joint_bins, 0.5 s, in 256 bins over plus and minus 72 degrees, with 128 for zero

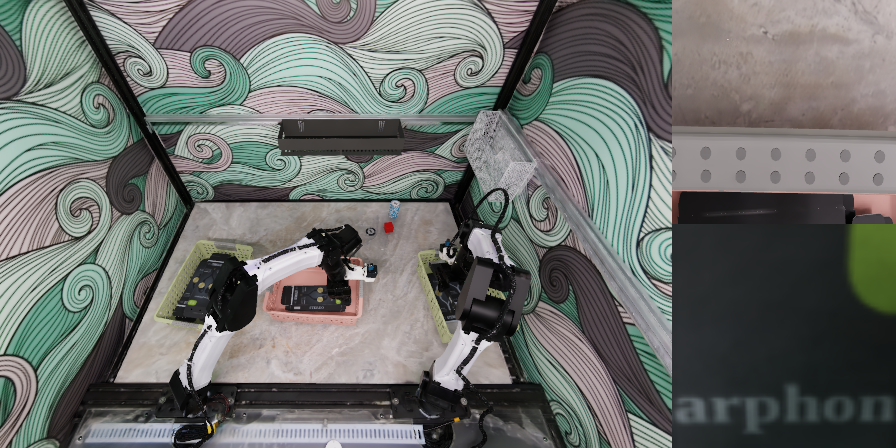R joints -21 108 80 -69 1 -28, 298 -422 74, -9 2 -100, 13 -99 -3, 71. L joints -48 132 115 -62 12 41, 299 -90 69, -3 -28 -96, -100 2 2, 75. Camera -133 -66 883, 65 1 -76, 0 -100 -1

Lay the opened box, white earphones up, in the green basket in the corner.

125 122 115 135 128 125 180 128 130 119 140 128 128 201
